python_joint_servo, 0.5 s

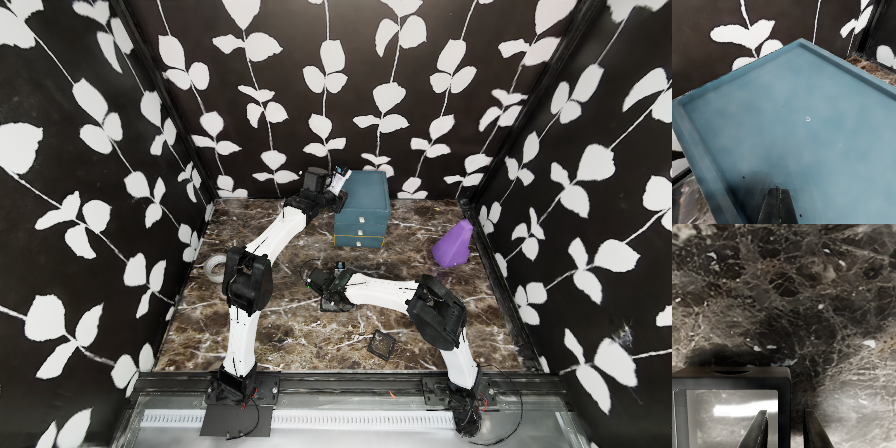R joints 59 120 85 -46 18 59, 264 32 23, 34 -3 -94, -4 -100 2, 23. L joints -22 122 111 -17 16 10, 554 19 236, 66 -59 -46, -67 -75 0, 0. Camera -113 52 907, 62 -1 -78, 0 -100 1
right.servo_j([1.028, 2.093, 1.477, -0.798, 0.310, 1.024])
right.gripper.move(0.023)
left.servo_j([-0.383, 2.137, 1.938, -0.292, 0.276, 0.174])
left.gripper.move(0.000)

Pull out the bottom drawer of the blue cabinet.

right.servo_j([1.027, 2.065, 1.547, -0.894, 0.312, 1.023])
right.gripper.move(0.024)
left.servo_j([-0.383, 2.151, 1.929, -0.360, 0.268, 0.167])
